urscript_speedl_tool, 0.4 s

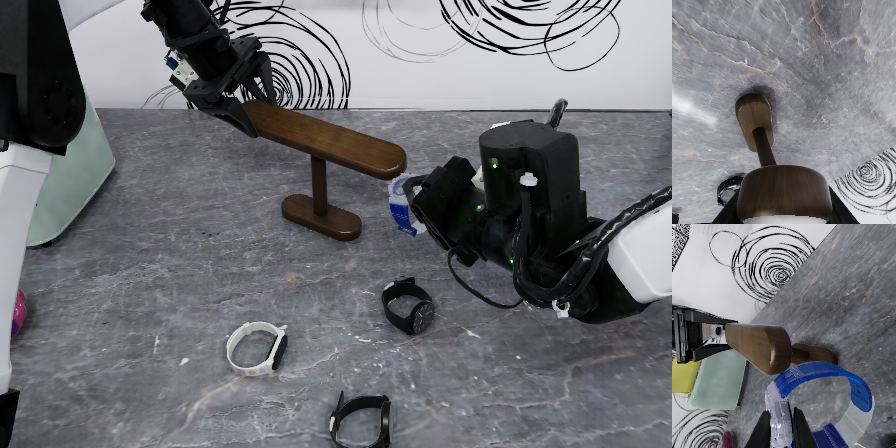R 81 390 509, -44 31 84, 56 83 0, 15. L -111 391 680, 46 88 9, 51 -35 79, 46. Camera 541, -1 65 76, 100 2 0

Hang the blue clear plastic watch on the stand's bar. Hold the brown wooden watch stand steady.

speedl(in_tool([0.003, 0.003, 0.003, 0.00, 0.04, 0.04]), a=5) # right
rq_move(231) # right
speedl(in_tool([0.000, 0.000, 0.000, 0.00, 0.00, 0.00]), a=5) # left
rq_move(142) # left
